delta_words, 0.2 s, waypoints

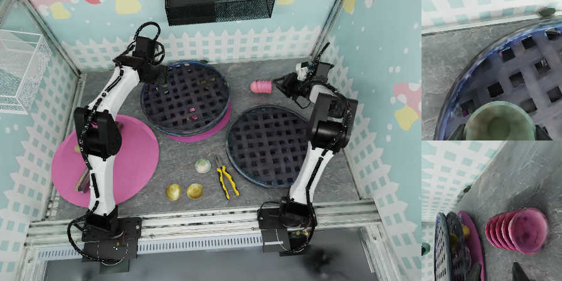R 261 804 679, -62 48 62, 54 83 -11, 29. L -227 758 685, 8 82 56, 99 -2 -12, 57. Camera 899, -2 89 46, 100 2 0

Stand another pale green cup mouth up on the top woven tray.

R right 12 down 5 away 11 tipnear 1 ccw 1 close 2 L down 1 away 3 tipaway 1 tipleft 1 close 10
